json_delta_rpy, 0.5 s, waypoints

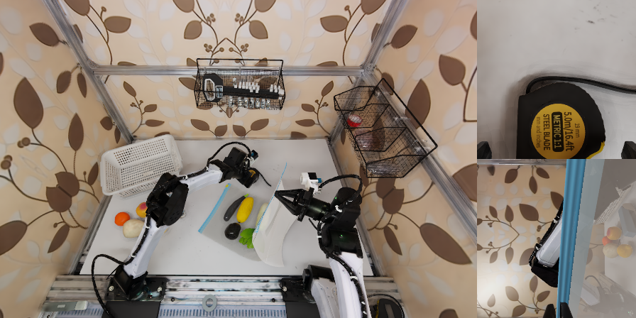R 208 -176 314, 44 90 -3, -1 -3 -100, 3. L 468 -97 50, 43 -49 -76, -75 -66 0, 92. Camera -114 -57 882, 63 1 -78, 0 -100 -1

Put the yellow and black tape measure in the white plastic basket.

{"right": {"position": {"x": -0.2, "y": 0.1, "z": 0.0}, "rotation": {"roll": 0.0, "pitch": 0.0, "yaw": 0.1}, "grip": 0.01}, "left": {"position": {"x": 12.0, "y": -16.3, "z": -24.2}, "rotation": {"roll": -0.2, "pitch": -0.1, "yaw": -0.6}, "grip": 1.00}}
